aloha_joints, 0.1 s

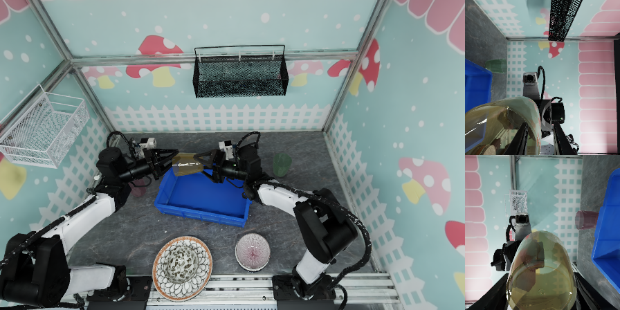R joints 32 95 54 37 -41 87, 336 39 267, 28 96 -6, 0 -6 -100, 63. L joints -9 75 43 31 54 -88, 343 117 303, 47 -88 -2, -1 -3 100, 24. Camera -129 -76 880, 63 0 -77, -1 -100 -1
[-0.150, 1.316, 0.758, 0.540, 0.940, -1.535, 0.26, 0.556, 1.651, 0.944, 0.641, -0.719, 1.515, 0.68]

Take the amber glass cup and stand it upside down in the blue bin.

[-0.083, 1.193, 0.664, 0.506, 0.930, -1.501, 0.25, 0.552, 1.601, 0.953, 0.516, -0.677, 1.449, 0.61]
